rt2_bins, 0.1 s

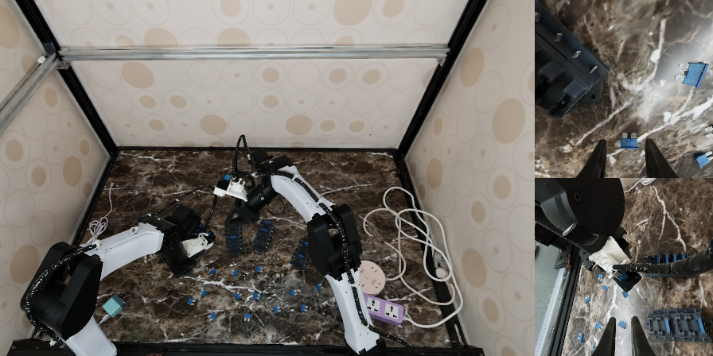R 351 30 157, -33 76 -57, 88 2 -48, 15. L 273 171 30, 5 -1 -100, -80 -60 -3, 34. Camera -100 -74 929, 62 -1 -79, -2 -100 -1

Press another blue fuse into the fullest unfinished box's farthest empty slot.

0 128 128 128 128 128 128 212 128 128 127 129 129 128 163
